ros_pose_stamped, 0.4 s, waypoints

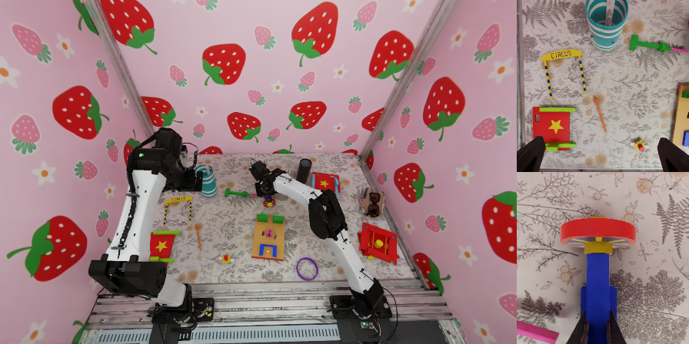R 486 0 37, 49 -4 -87, 13 -98 12, 16. L 314 296 295, 40 0 -91, 0 -100 0, 96. Camera -132 66 863, 67 -2 -74, -2 -100 1
right_pose: {position: {x: 0.4857, y: 0.0003, z: 0.0373}, orientation: {x: 0.963, y: 0.079, z: 0.253, w: 0.043}}
right_gripper: {position: 0.0159}
left_pose: {position: {x: 0.3137, y: 0.2965, z: 0.2949}, orientation: {x: -0.978, y: -0.001, z: -0.207, w: 0.000}}
left_gripper: {position: 0.0962}

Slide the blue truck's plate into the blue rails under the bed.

right_pose: {position: {x: 0.4853, y: -0.0004, z: 0.0687}, orientation: {x: 0.963, y: 0.079, z: 0.255, w: 0.042}}
right_gripper: {position: 0.0000}
left_pose: {position: {x: 0.3134, y: 0.2965, z: 0.2948}, orientation: {x: -0.978, y: -0.001, z: -0.206, w: 0.000}}
